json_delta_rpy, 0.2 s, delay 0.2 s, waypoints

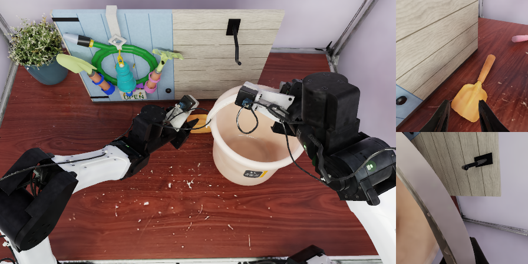R 329 -214 367, 85 4 -52, 51 -23 83, 13. L 406 -33 117, 65 -64 -40, -73 -67 -12, 37. Camera -7 -7 861, 44 -6 -90, -2 -100 5

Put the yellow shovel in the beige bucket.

{"right": {"position": {"x": -5.7, "y": -4.5, "z": -2.4}, "rotation": {"roll": 0.2, "pitch": 0.3, "yaw": 0.3}, "grip": 0.00}, "left": {"position": {"x": 36.2, "y": -72.0, "z": -62.0}, "rotation": {"roll": 6.8, "pitch": 14.0, "yaw": -28.4}, "grip": 0.43}}
